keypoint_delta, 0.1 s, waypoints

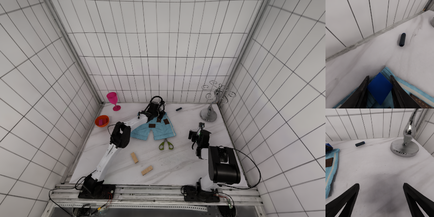R 253 813 502, 7 45 89, 100 3 -9, 93. L -6 846 724, 48 59 65, 80 0 -60, 41. Camera 880, 0 74 67, 100 1 0

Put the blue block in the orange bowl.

R500500500 L497462500467501525533500476
